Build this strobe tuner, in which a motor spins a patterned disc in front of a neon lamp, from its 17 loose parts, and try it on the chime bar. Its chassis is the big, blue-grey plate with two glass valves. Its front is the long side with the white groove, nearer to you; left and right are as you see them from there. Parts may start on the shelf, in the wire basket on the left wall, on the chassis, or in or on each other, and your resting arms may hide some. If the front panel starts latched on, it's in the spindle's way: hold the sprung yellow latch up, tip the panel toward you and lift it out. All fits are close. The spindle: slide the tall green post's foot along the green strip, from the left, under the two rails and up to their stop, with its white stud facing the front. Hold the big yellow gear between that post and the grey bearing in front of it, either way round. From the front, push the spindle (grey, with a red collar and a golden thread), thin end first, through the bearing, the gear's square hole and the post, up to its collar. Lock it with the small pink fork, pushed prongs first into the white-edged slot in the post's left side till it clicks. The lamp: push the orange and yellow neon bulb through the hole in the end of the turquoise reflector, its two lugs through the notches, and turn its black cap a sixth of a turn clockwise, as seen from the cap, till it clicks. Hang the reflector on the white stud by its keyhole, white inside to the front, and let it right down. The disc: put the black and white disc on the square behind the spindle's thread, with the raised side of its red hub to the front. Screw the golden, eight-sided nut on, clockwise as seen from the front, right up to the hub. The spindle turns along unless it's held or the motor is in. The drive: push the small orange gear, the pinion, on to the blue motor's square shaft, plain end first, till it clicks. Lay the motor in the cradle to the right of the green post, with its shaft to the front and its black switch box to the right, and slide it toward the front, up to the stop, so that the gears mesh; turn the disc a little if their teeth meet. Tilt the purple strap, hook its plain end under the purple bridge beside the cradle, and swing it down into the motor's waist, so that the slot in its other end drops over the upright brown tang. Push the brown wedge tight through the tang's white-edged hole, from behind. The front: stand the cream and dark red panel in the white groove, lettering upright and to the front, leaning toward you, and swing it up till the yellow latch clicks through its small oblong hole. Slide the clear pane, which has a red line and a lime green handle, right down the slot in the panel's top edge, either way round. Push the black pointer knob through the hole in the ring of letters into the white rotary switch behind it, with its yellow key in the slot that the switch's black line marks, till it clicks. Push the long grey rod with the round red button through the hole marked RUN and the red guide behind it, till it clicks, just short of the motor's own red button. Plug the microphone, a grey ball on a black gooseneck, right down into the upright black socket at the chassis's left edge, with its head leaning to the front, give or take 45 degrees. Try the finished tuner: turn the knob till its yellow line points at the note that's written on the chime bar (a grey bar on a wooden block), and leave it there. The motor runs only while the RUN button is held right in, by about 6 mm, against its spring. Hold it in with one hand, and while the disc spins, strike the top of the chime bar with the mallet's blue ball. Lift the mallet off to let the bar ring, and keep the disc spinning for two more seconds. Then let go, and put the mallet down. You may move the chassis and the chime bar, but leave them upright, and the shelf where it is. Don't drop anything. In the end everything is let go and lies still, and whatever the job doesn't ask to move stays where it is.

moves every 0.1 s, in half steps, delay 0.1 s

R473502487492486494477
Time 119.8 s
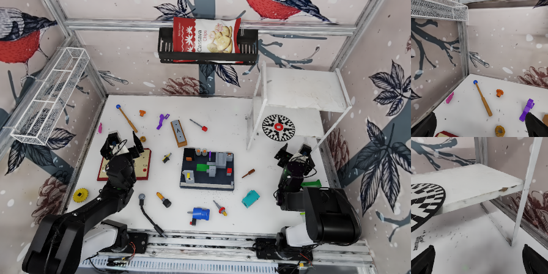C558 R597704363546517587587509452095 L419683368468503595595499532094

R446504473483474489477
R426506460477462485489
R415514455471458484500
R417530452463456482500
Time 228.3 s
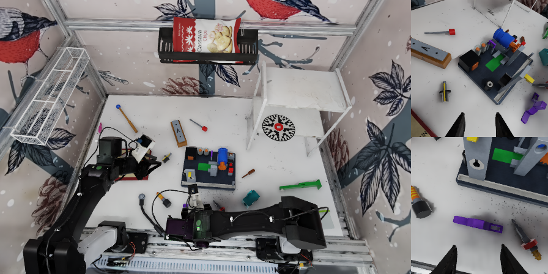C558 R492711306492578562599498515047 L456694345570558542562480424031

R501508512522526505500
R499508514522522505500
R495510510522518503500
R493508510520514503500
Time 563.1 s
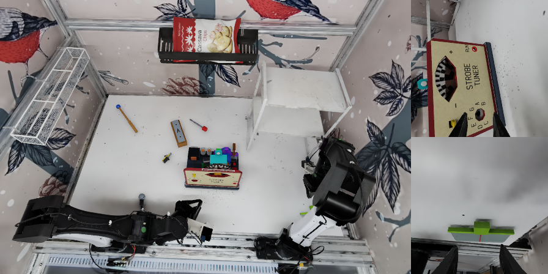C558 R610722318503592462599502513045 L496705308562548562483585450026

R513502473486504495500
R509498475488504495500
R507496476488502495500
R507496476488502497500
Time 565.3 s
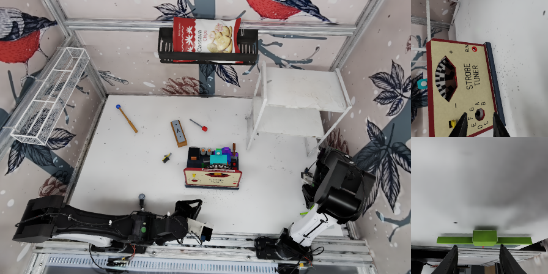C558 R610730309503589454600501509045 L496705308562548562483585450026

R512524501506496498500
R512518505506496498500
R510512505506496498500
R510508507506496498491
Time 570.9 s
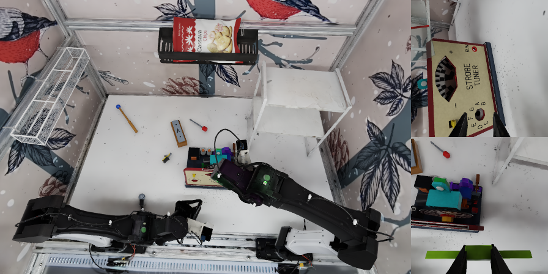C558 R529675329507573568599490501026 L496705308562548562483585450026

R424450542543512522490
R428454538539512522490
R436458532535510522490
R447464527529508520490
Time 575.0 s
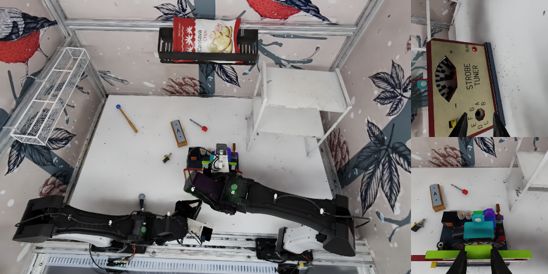C558 R513675335506551586600500493026 L496705308562548562483585450026

R500502504
R502500504
R502502504
R502502502
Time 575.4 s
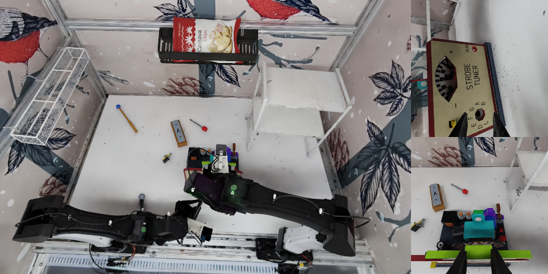C558 R513676335506551586600500493026 L496705308562548562483585450026

R500502500
R502500500
R502500500
hold
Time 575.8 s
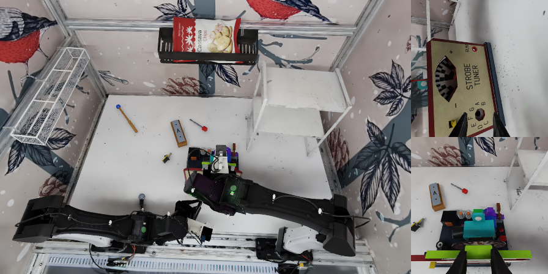C558 R513677335506551586600500493026 L496705308562548562483585450026

hold
R502496500
R502496500
R502496500
R502496500
R502496500
hold
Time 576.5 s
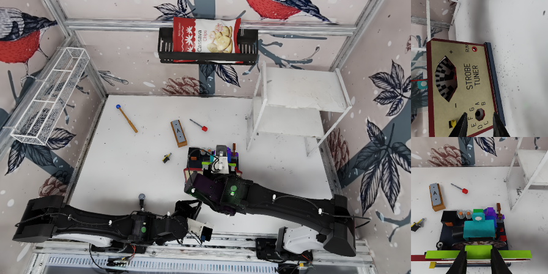C558 R514676335505550586600501493026 L496705308562548562483585450026

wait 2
R498504498
R498504498
hold
R498506500
R496508500
R496514500
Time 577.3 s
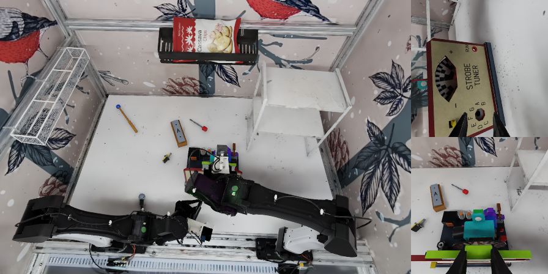C558 R514676335505550586600501493026 L496705308562548562483585450026

R496518502
R496524502
R496526502
R496526502
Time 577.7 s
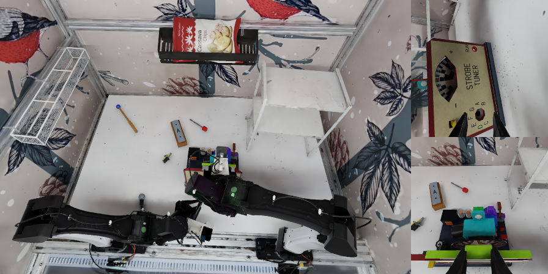C558 R514679335505550586600501494026 L496705308562548562483585450026

R496526502
R496526502
R496528502
R496528502
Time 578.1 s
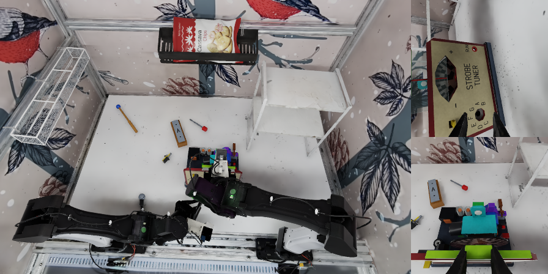C558 R514684335505550586600501494026 L496705308562548562483585450026

R496526502
R496522502
R496520502
R496522502
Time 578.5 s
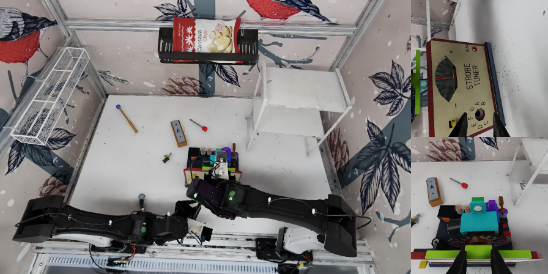C558 R514687335505550586600502494026 L496705308562548562483585450026

R496520502
R498518500
R500518500498500496490
R500516500
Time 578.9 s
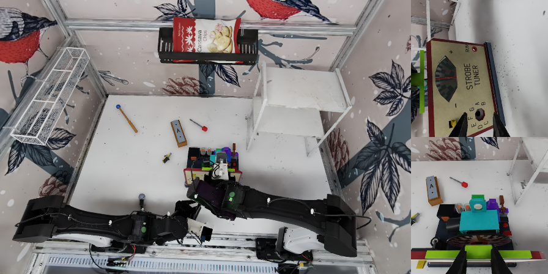C558 R514688335504550586600502494026 L496705308562548562483585450026

R500516500
R500514500
R500514500
R500514500
R500514500
R500514500
R500514500
R500512500
R500506500
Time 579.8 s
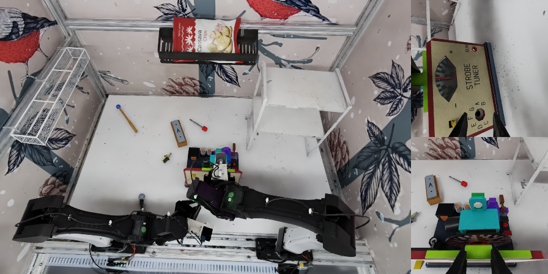C558 R514689336505550586600501494026 L496705308562548562483585450026

R500506500
R500506500
R500506500
R500506500
R500506498
R500506498
R500506498
R500506500
R500506498
R500502500
R500500500500500500490
R500500500500500500518
R500500500500500500518
R500500500500500500516
R502494500
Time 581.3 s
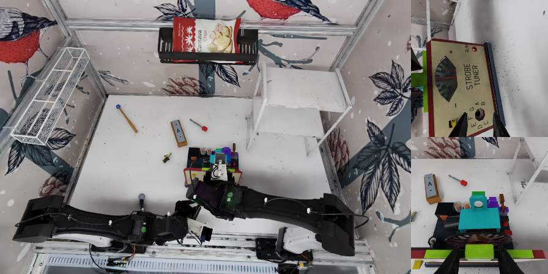C558 R513690336505550586600500494042 L496705308562548562483585450026

R502494500
R502494500
R501488486
R499480474
R500474464
R500466458
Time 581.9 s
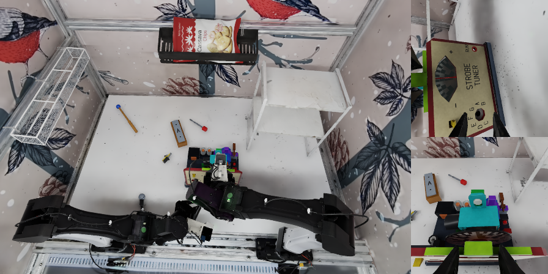C558 R514690333505552585600499494043 L496705308562548562483585450026

R501466474
R503470488506502502500
R485446517494500500500
R460418536484496499500
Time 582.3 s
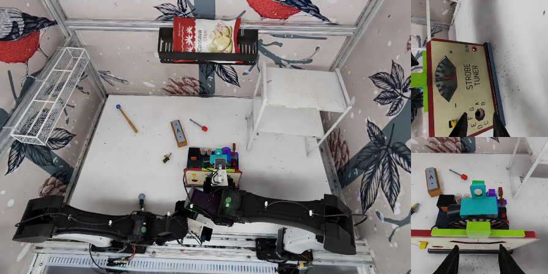C558 R513688329505554584600498495043 L496705308562548562483585450026

R443422559476488499500
R450458567472480494500
R463496558471474488500
R463510560475468489500
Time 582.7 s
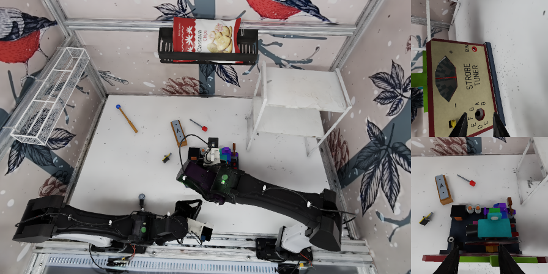C558 R506679341502564577600500497043 L496705308562548562483585450026

R460508566480464497500
R456500575484462503500
R452498581490460509500
R451500585495458510500
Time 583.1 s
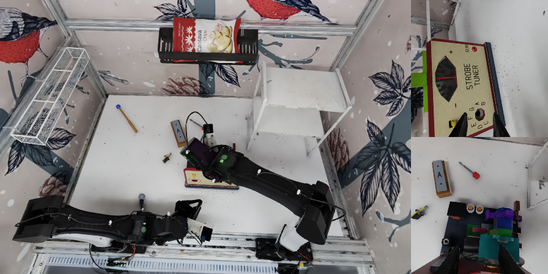C558 R504684352496574568600497509043 L496705308562548562483585450026

R455502585499456512500
R459502588503456514500
R459500588507454518500
R461498588511454517500
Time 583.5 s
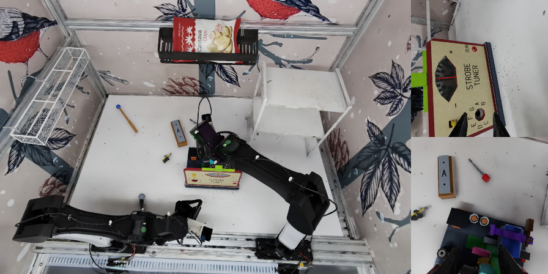C558 R504690363486578562597499522043 L496705308562548562483585450026

R465504586515454517500
R471512584517454517500
R474516582519454517500
R478522579521454515500
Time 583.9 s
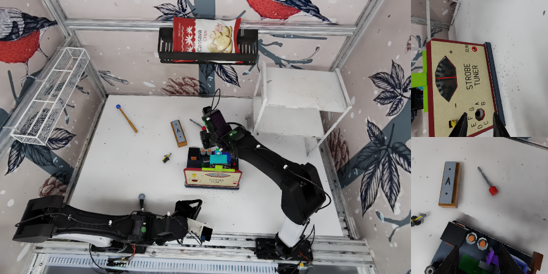C558 R505695376472576558592504538043 L496705308562548562483585450026

R480524577525454515500
R482524573527454515500
R486526569529456516500
R488526569531458516500
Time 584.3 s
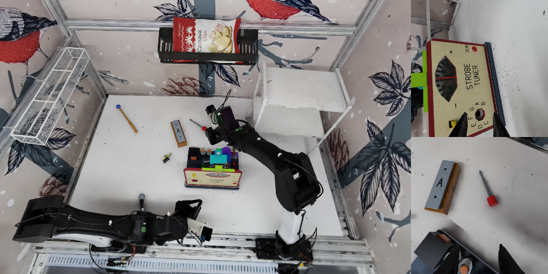C558 R507705387460574555585506552043 L496705308562548562483585450026

R490526565533458516500
R487528557533462514500
R485526547531466512500
R482520539529472512500
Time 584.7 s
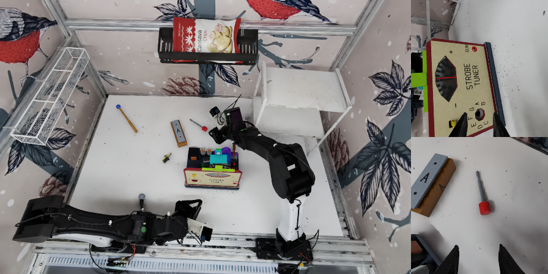C558 R511718395449568553576506565043 L496705308562548562483585450026

R480512533527476511500
R481494527525482511500
R479490527523484509500
R479490527521486509500
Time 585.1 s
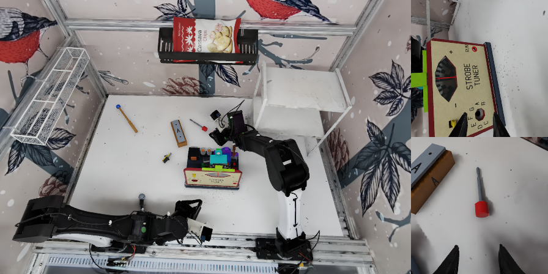C558 R511723398444564552571504570043 L496705308562548562483585450026

R479494527518488507500
R481494527516488507500
R481486527518490507500
R482478531519490509500
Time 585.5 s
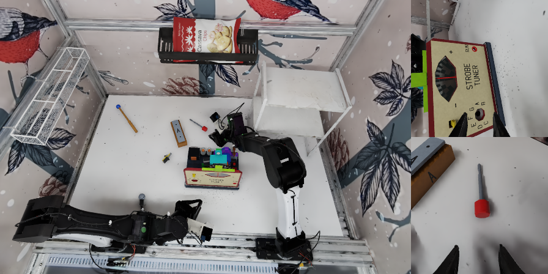C558 R510728398442564551569504572043 L496705308562548562483585450026

R482476533521490509500
R482474533519490509500
R482472529518492507500
R481466527518492507500
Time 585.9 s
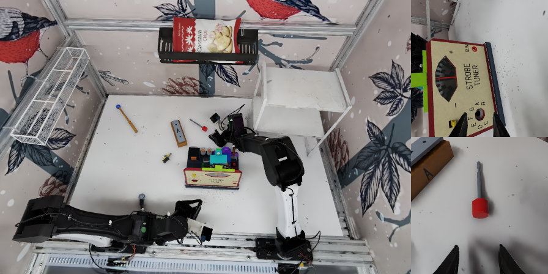C558 R510730400441563551568504573043 L496705308562548562483585450026

R481462523516492507500
R481464523516492507500
R483464523516494507500
R483466521516494507500
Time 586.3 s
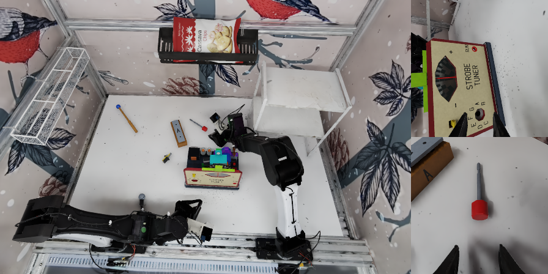C558 R510729401440561552567503574043 L496705308562548562483585450026

R485470519512494505500
R489480513508496504500
R494490506
hold
